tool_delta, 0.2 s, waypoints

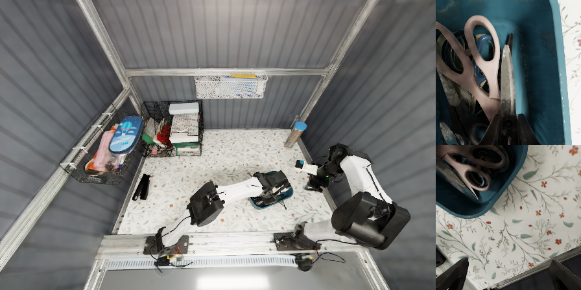R 457 663 302, -15 98 9, 52 0 86, 89. L 264 746 253, 38 92 10, 25 0 -97, 17. Camera 798, -1 77 63, 100 1 0

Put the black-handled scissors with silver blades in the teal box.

R500500500500500500501 L501498511501503500483
